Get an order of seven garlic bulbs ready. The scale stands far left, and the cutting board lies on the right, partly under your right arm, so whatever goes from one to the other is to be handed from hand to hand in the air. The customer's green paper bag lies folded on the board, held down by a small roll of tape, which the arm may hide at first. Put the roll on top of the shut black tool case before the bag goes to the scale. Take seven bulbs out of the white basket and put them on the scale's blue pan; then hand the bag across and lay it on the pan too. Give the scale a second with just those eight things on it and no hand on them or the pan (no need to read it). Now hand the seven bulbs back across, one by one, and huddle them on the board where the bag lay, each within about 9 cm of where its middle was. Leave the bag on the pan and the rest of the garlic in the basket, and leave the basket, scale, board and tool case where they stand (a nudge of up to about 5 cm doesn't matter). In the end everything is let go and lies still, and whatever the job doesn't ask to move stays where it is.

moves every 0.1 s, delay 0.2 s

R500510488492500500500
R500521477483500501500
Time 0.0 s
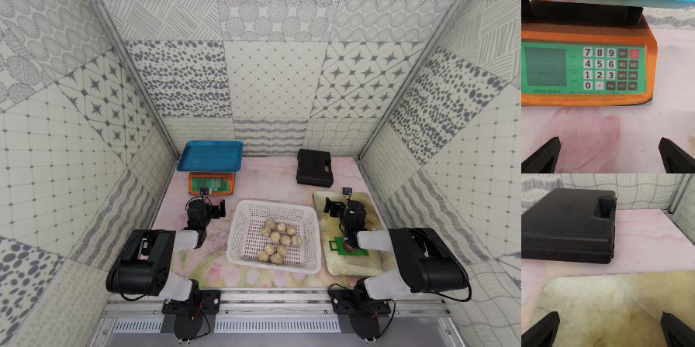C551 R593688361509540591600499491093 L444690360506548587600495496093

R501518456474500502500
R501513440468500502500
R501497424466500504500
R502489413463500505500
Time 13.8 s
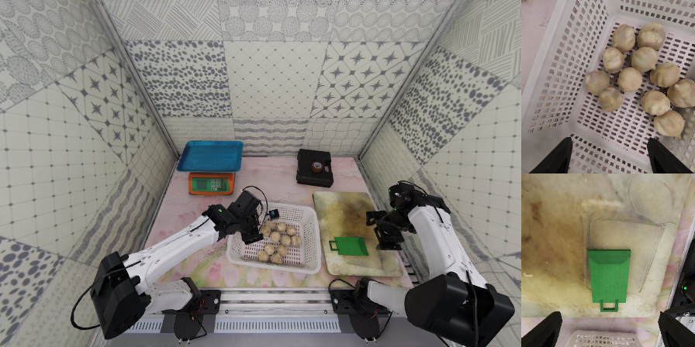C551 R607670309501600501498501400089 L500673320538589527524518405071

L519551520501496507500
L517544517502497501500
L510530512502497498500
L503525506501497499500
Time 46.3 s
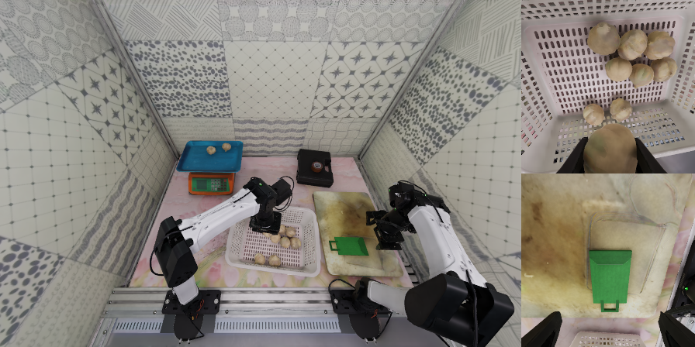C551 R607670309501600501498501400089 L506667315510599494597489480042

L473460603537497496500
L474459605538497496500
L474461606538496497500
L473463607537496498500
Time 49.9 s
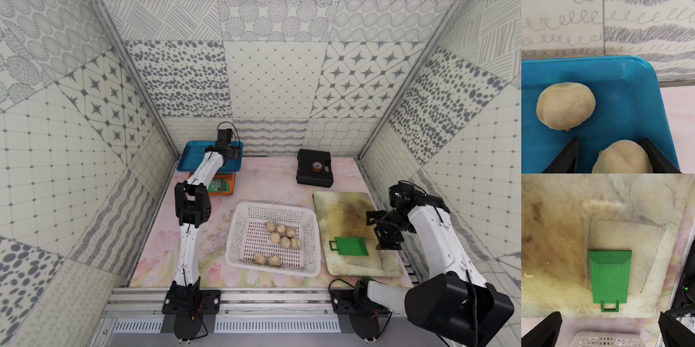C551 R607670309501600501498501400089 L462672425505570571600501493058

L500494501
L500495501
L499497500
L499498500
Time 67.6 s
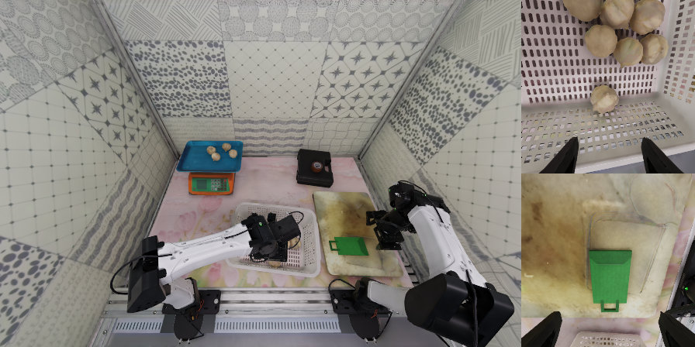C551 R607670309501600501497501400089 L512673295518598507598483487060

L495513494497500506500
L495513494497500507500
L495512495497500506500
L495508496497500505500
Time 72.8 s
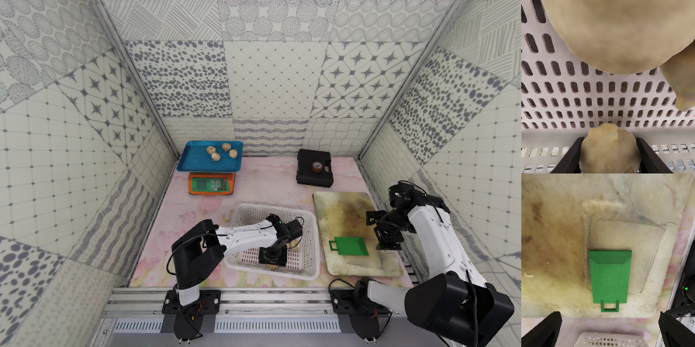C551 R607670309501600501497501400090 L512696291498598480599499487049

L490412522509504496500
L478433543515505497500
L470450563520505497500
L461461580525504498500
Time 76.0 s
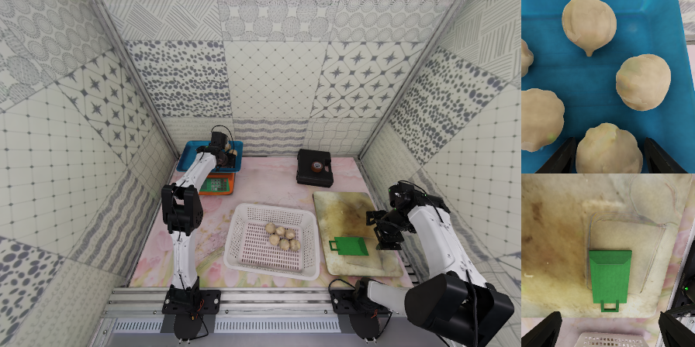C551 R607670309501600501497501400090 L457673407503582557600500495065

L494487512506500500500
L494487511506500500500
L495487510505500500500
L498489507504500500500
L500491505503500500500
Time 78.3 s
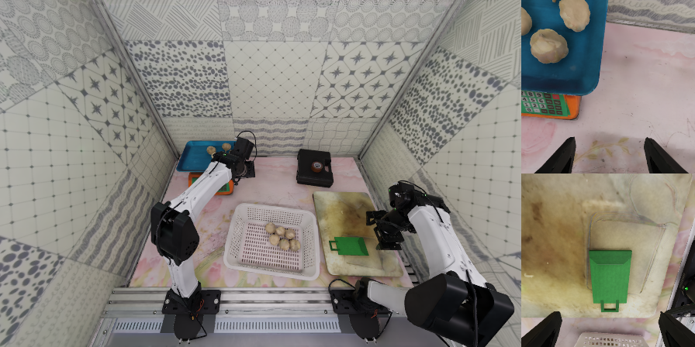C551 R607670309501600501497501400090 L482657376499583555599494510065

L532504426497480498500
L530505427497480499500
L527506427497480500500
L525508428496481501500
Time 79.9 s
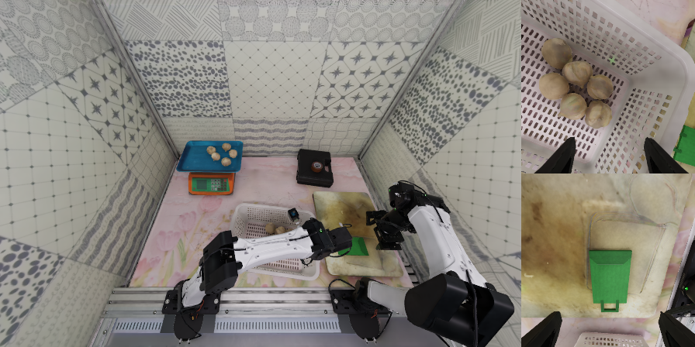C551 R607670309501600501497501400090 L538675309498589545593485534065

L485505502502498507500
L485504502502498507500
L485504502502498507500
L485504502502498507500
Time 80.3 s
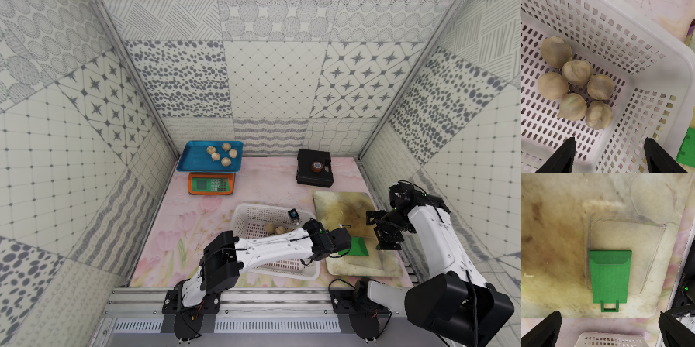C551 R607670309501600501497501400090 L538676310497589545593485534065

L487504501501499506500
L491503500500499504500
L495501500
hold
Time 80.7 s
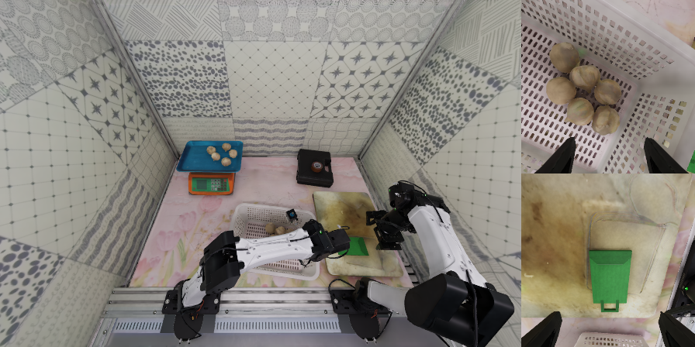C551 R607670309501600501497501400090 L535676310493588547593489535065

hold
hold
hold
hold
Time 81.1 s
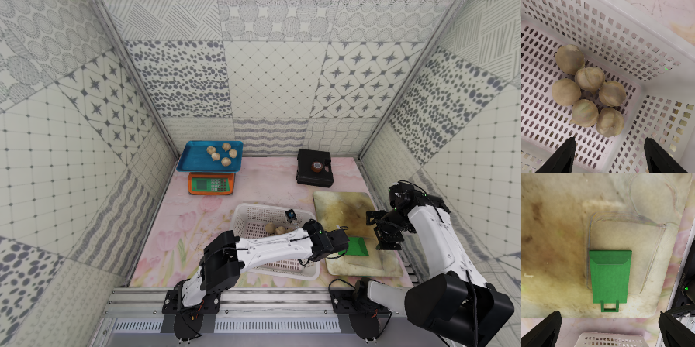C551 R607670309501600501497501400090 L534677310491588547593491535065

L504501499498505496500
L506503499496509493500
L493503498491515488500
L484494497488519482500
L474487499488519477500
L475486503489518475500
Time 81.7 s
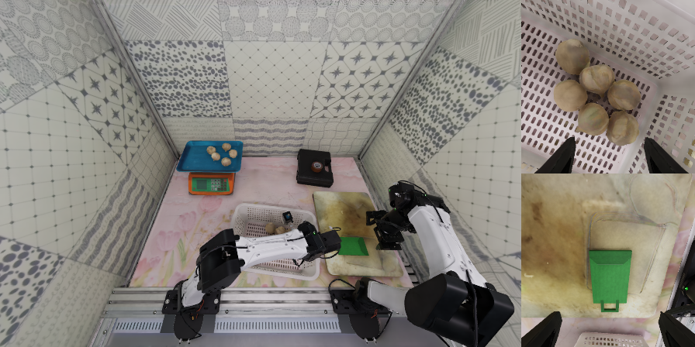C551 R607670309501600501497501400090 L530683310490590543595495532065

L489503508493513479500
L503519512496508483500
L516531513499506488500
L520536513500504491500
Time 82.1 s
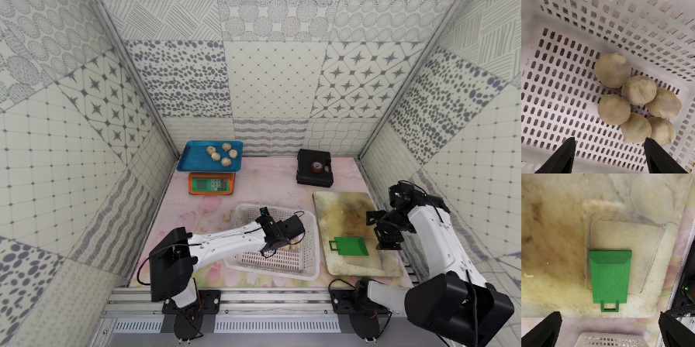C551 R607670309501600501497501400090 L512685312506595531596485525065

L519530510500504493500
L515523508499503495500
L512510504499503495500
L511503502500503495500
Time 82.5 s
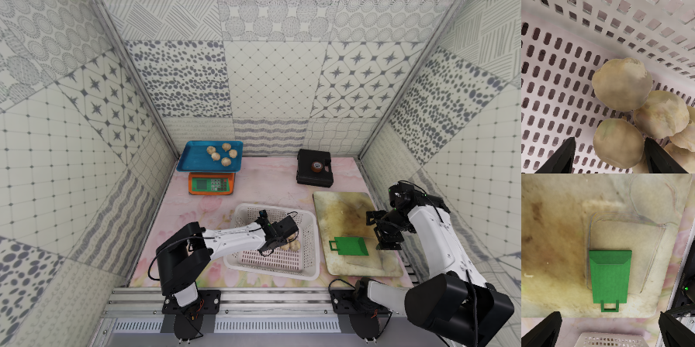C551 R607670309501600501497501400090 L512697315508595529596484525065

L510500500500503495500
L510500499500503495500
L510500499500503496495
L510501499499503496495
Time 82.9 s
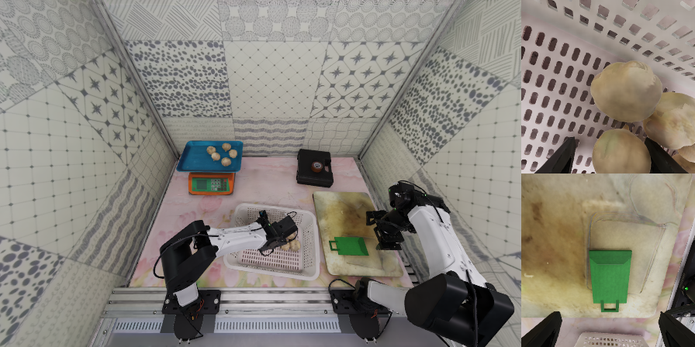C551 R607670309501600501497501400090 L513699316508595529596484525065

L509500499499503496490
L509499499499503496490
L509499499499503496490
L508499499499503496490
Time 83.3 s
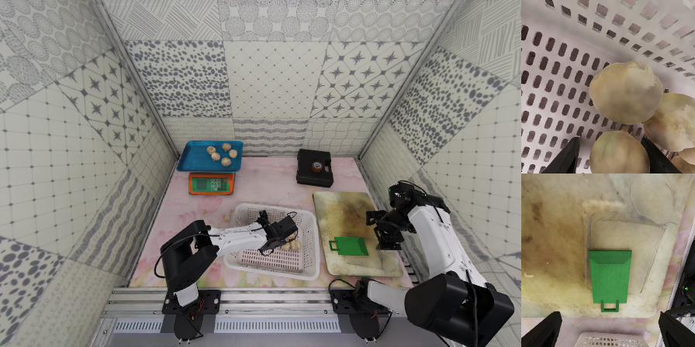C551 R607670309501600501497501400090 L513700316509595529595484525056

L507499499499503497490
L505499499500502498490
L504499499500501498490
L504499499500501498495
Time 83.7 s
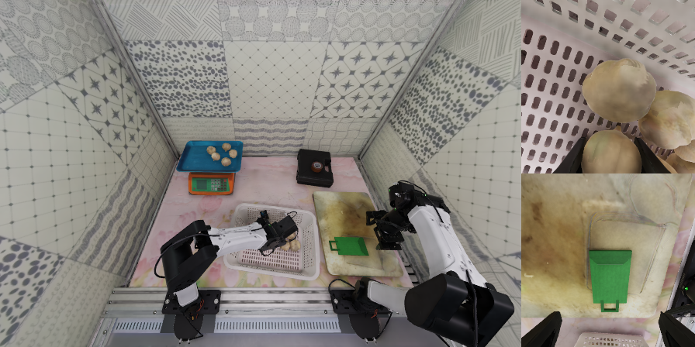C551 R607670309501600501497501400090 L514700316511595529596482523046

L504499500500501498495
L503499500500500498495
L503499500500500498505
L503499500
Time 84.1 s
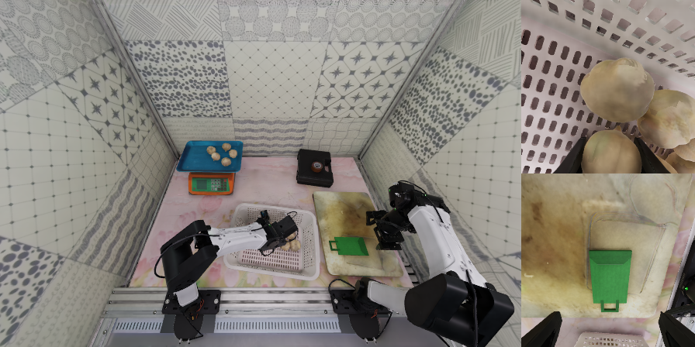C551 R607670309501600501497501400090 L514700316511595529596482522045

L502499500
L502499500
hold
hold
hold
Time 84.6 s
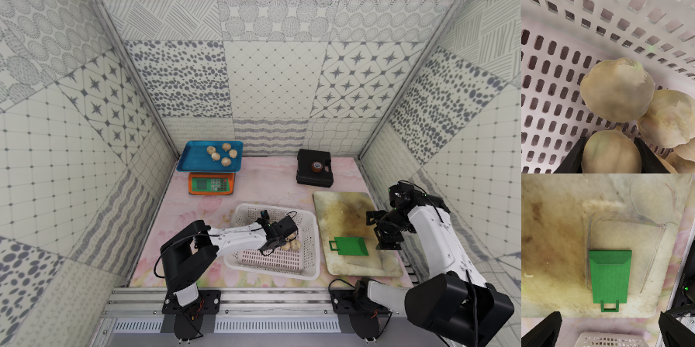C551 R607670309501600501497501400090 L514700316512595529596481522045

hold
hold
hold
L494495497499500503500
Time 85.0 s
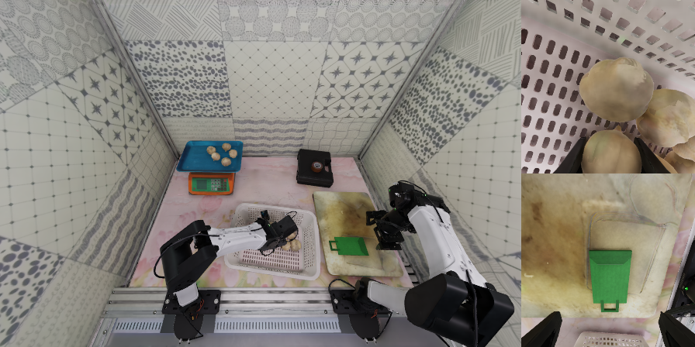C551 R607670309501600501497501400090 L515700316513595529596481522045

L488490494498500505500
L483476491497500507500
L479461490496500508500
L482437495498500507500
L487419498500501505500
L487416508504504505500
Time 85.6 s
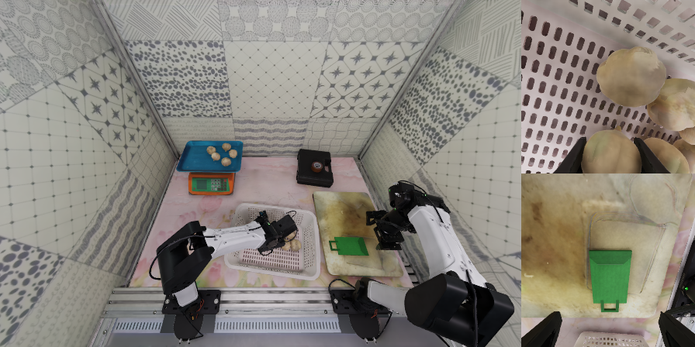C551 R607670309501600501497501400090 L512695314509597524596485522045

L482421514506507506500
L468440531509510508500
L457454546512512510500
L445465559514512511500
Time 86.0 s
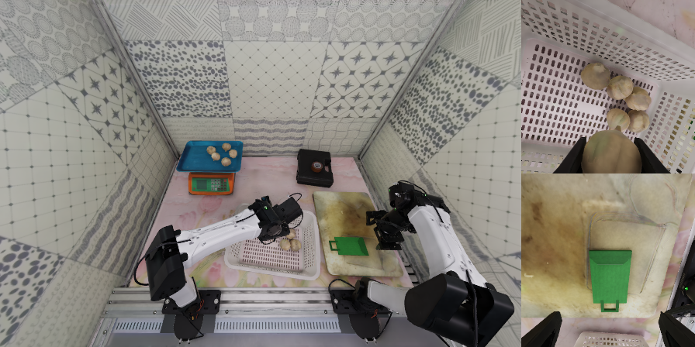C551 R607670309501600501497501400090 L514671318515595527596480518045

L443468565516512511500
L442468567517512511500
L445467569518512510500
L447466570518511509500
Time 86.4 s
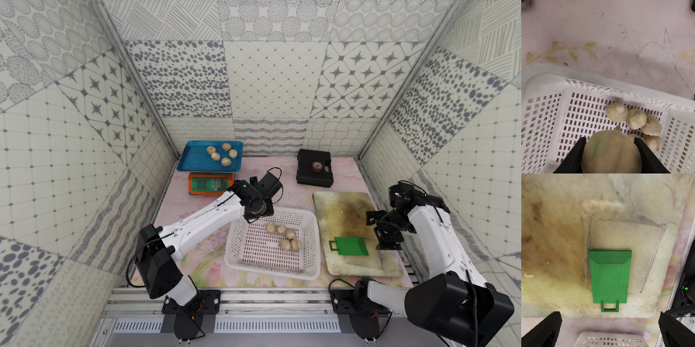C551 R607670309501600501497501400090 L499664336510594534598485511045

L448467570518511508500
L448472570517510508500
L449479570515510509500
L449485570514509509500
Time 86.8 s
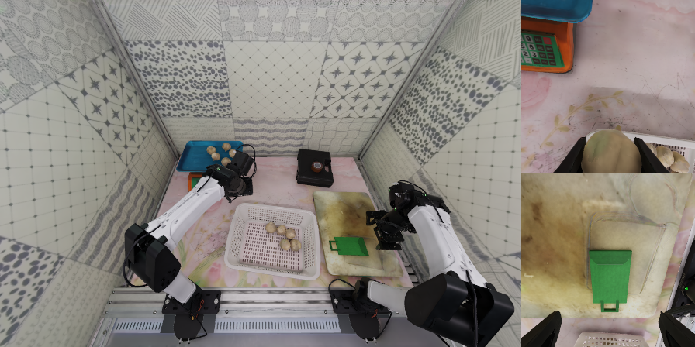C551 R607670309501600501497501400090 L480657357507588546599490504045

L449486570514509509500
L448486569513508508500
L448484568513507508500
L455489560511505506500
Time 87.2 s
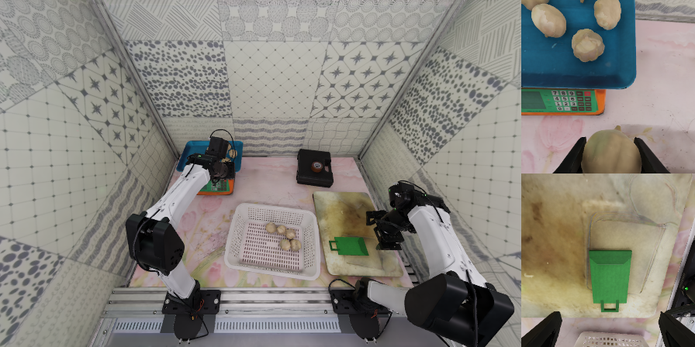C551 R607670309501600501497501400090 L464655375504584554600495500045

L461495550508503505500
L473512538502501503500
L480526531498500502500
L489531520495500502500
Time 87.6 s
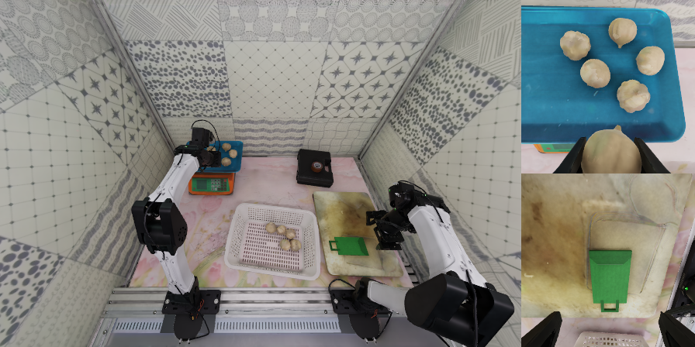C551 R607670309501600501497501400090 L446655393502580560600499499045

L493529512494500502500
L495517508496500502500
L496508507498500502500
L495501506
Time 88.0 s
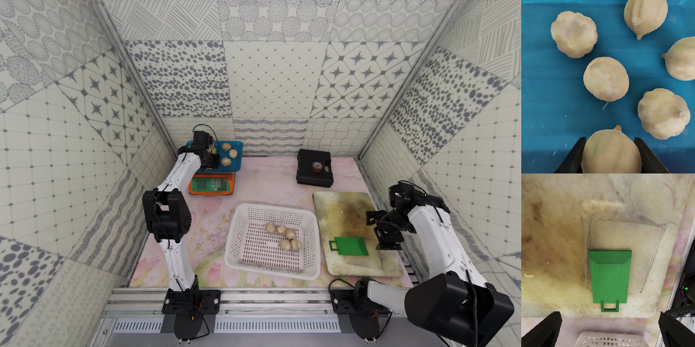C551 R607670309501600501497501400090 L442667399501584555600499499045

L495499505
L495499505500499502518
L495499505500499502518
L495499505500499502512
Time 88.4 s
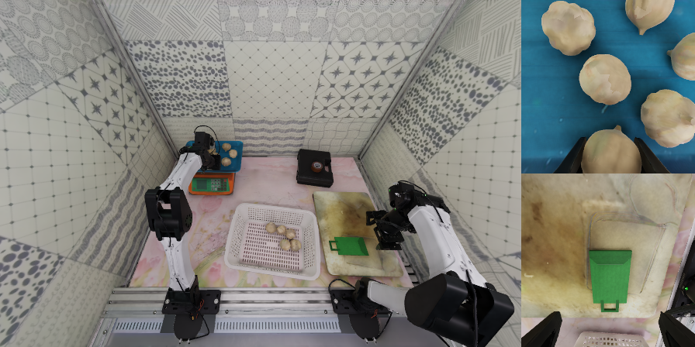C551 R607670309501600501497501400090 L443670400502585553600499498048

L495499504
L495500503
L495500502
L496501500
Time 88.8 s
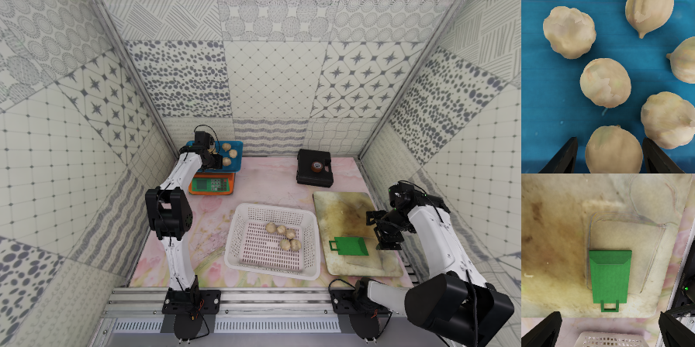C551 R607670309501600501497501400090 L443670401502585553600499499062

L497501500
L498500499
hold
hold
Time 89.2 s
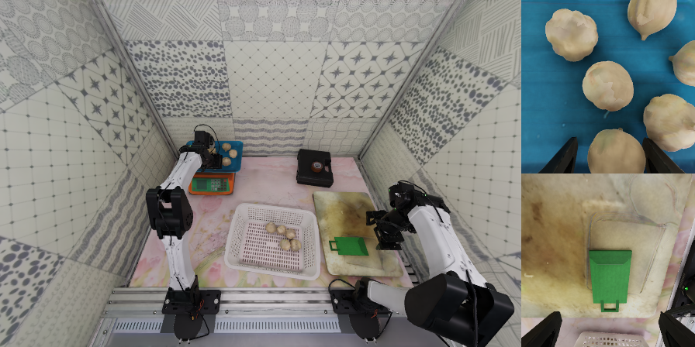C551 R607670309501600501497501400090 L442670401501585553600500499062

hold
hold
hold
L500497494498500500500
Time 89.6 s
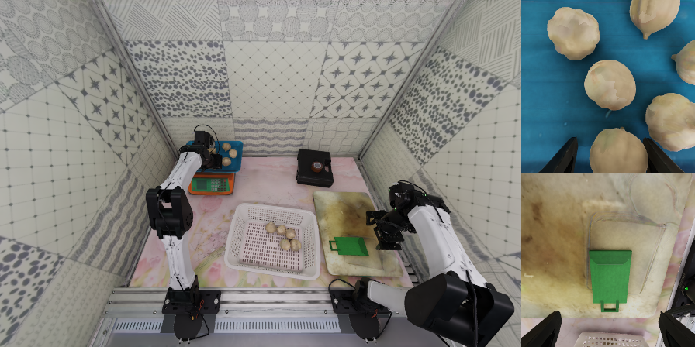C551 R607670309501600501497501400090 L442670401500585553600500499062

L500494488495500500500
L500477484496501500500
L500460484
L506451483502503501500
L511448481505504501500
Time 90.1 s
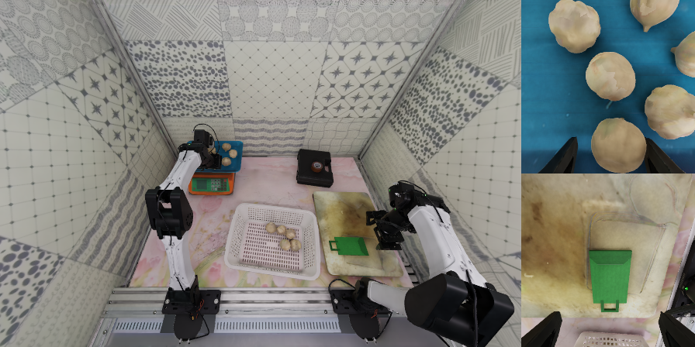C551 R607670309501600501497501400090 L441668399500587550600501499062

L525461467505508502500
L538468457506512502500
L551480443505515502500
L557487439505517502500
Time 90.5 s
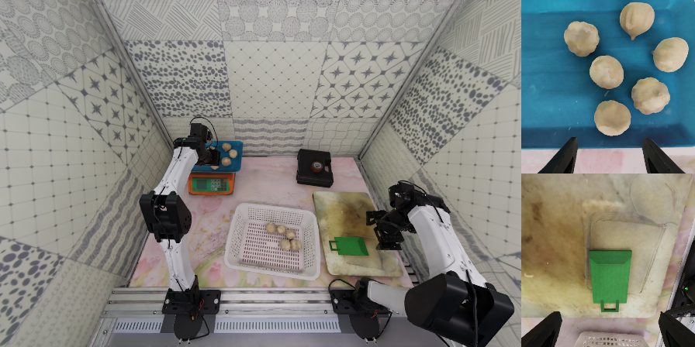C551 R607670309501600501497501400090 L444658393500586551600502495062

L555492438504516502500
L553494438504515502500
L551496439504514502500
L550498438503513501500
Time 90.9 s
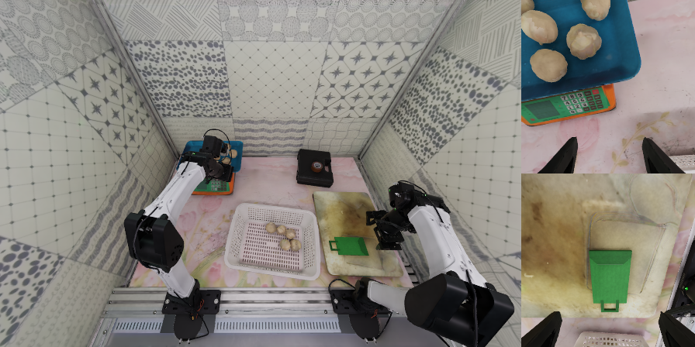C551 R607670309501600501497501400090 L462657371507587549597505476062

L550499438503512501500
L549500438503511500500
L548502437502510500500
L546503437502510499500
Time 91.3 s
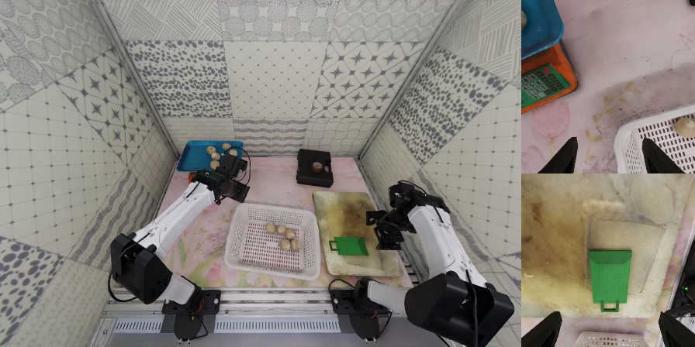C551 R607670309501600501497501400090 L480658350513588546590509458062

L545504437502509499500
L544507436501509500500
L546507437501510500500
L546507437500511500500
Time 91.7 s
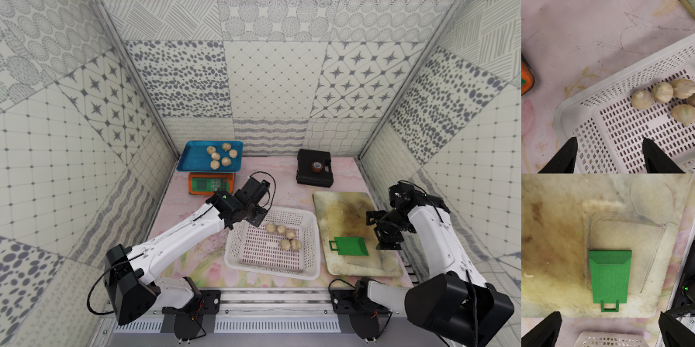C551 R607670309501600501497501400090 L498660329520587544580511441062

L543511444501510499500
L541517452500510499500
L530529470501506499500
L522538484501504499500
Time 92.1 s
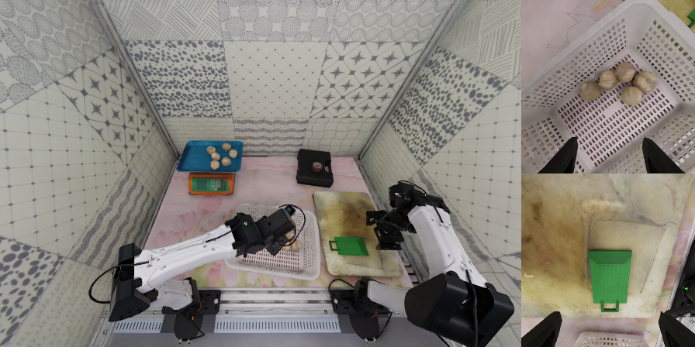C551 R607670309501600501497501400090 L515662308528587540568511427062

L507538494500500501500
L500531499500499502500
L499516500
L499507500
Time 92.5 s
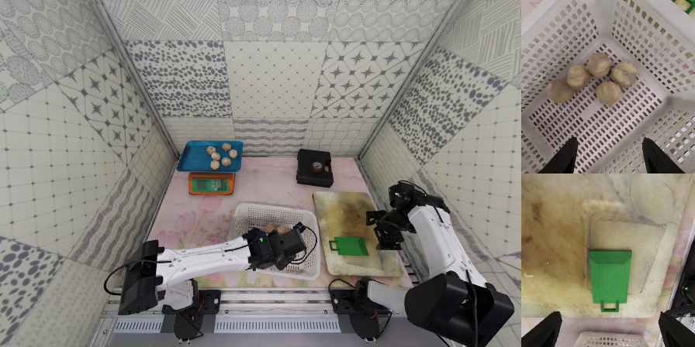C551 R607670309501600501497501400090 L520673301528589537562513423062

L500503500
L499503500
L498504500
L498504499
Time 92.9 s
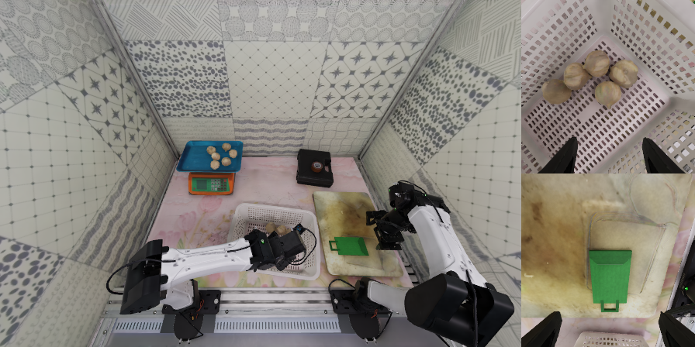C551 R607670309501600501497501400090 L521675301528589537562513423062

L498503499
hold
hold
hold
